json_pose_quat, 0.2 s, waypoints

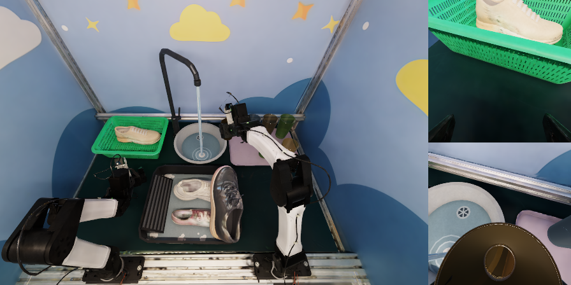R 541 -133 169, 68 22 -71, 30 -95 0, 72. L 365 335 57, 84 26 -47, 30 -95 2, 96. Camera -59 -40 794, 63 -3 -77, -2 -100 2
{"right": {"position": [0.541, -0.133, 0.169], "rotation": [0.059, -0.913, -0.141, -0.379], "gripper": 0.072}, "left": {"position": [0.365, 0.335, 0.057], "rotation": [0.070, -0.848, -0.136, -0.508], "gripper": 0.096}}

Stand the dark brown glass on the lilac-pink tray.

{"right": {"position": [0.534, -0.173, 0.159], "rotation": [0.054, -0.909, -0.125, -0.393], "gripper": 0.067}}
